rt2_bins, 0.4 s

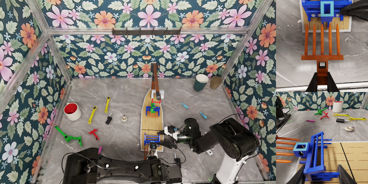R 246 -51 59, 7 96 -26, 100 -8 0, 55. L 101 9 79, 45 -1 -89, -8 -100 -3, 18. Camera -107 72 900, 63 -1 -78, -1 -100 0

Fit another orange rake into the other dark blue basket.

0 128 128 128 128 128 128 139 128 128 128 129 128 129 242
